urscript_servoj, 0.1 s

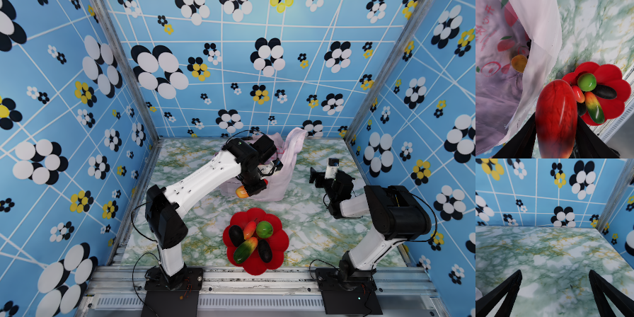R joints -1 98 25 59 0 -1, 423 -312 115, 97 -2 -24, -2 -100 2, 92. L joints -49 102 105 -77 -2 16, 259 21 226, 20 -18 -96, -89 -43 -10, 49. Camera -136 78 842, 65 0 -76, 0 -100 0
servoj([-0.0097, 1.7133, 0.4426, 1.0307, 0.0070, -0.0155]) # right
rq_move(0) # right
servoj([-0.8490, 1.7823, 1.8358, -1.3411, -0.0331, 0.2879]) # left
rq_move(121) # left

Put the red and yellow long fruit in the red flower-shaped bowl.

servoj([-0.8856, 1.7429, 1.7127, -1.2732, -0.0512, 0.3913]) # left
rq_move(149) # left
